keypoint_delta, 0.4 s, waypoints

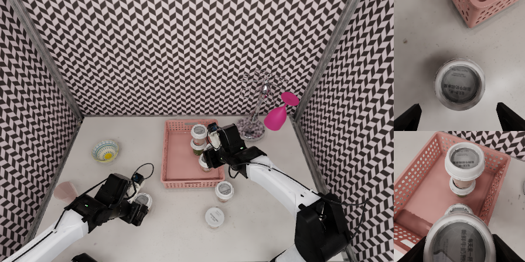R 68 713 495, -33 73 60, 88 0 48, 72. L -215 789 317, 22 88 42, 88 0 -47, 89. Camera 884, 1 76 65, 100 -1 0

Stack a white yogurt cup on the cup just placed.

R487506524503499504495498500 L512526519506495502499495508
